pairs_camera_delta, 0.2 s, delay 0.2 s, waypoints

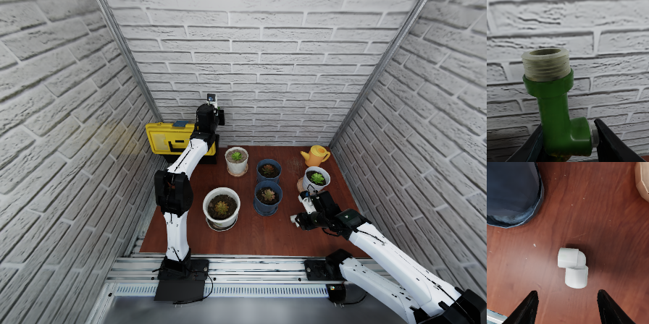R 275 259 699, -19 31 93, 95 -18 26, 62. L -132 -268 780, 10 -73 67, 99 9 -5, 41. Camera 802, 1 -63 -78

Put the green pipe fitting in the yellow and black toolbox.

R: position x=+7 y=+9 z=+0 rotation rx=-2.4 ry=+2.3 rz=+0.0 grip=+1 | L: position x=-96 y=-15 z=+1 rotation rx=+0.5 ry=-2.0 rz=-3.3 grip=-41
